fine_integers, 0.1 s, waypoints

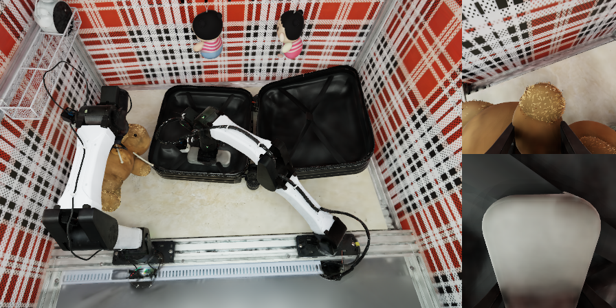R 332 86 60, 5 5 -100, 99 -13 4, 60. L 276 405 266, 24 62 -75, 93 -37 0, 40. Camera -166 17 930, 50 -1 -86, -4 -100 -1
33224,8626,6024,-23527,-20633,-1107,5970,27594,40481,26629,-21600,-14663,-8167,3995

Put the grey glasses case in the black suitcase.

33480,9058,6021,-23464,-20731,-1324,4910,27541,40538,26662,-21560,-14692,-8250,3006
